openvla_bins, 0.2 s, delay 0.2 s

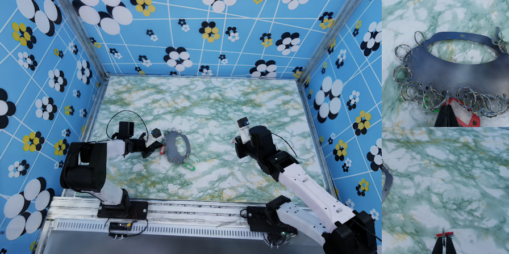R 197 52 859, -29 -26 92, 92 -34 19, 3. L -147 87 977, 74 5 67, 36 81 -46, 2. Camera 918, -1 -50 -87

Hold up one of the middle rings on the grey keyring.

128 128 128 128 128 128 0 125 122 135 131 138 143 0
